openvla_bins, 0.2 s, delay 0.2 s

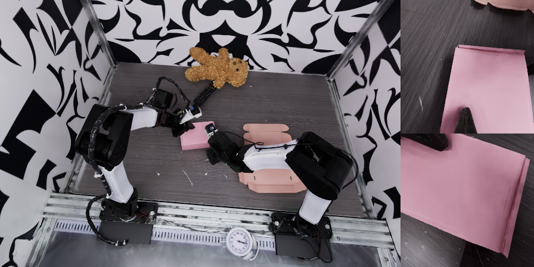R 50 58 907, -32 -14 94, 87 -43 24, 0. L -36 -27 918, 68 19 70, 24 85 -47, 0. Camera 840, 1 -49 -87

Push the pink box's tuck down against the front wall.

123 127 105 129 118 111 29 128 123 124 128 128 128 0
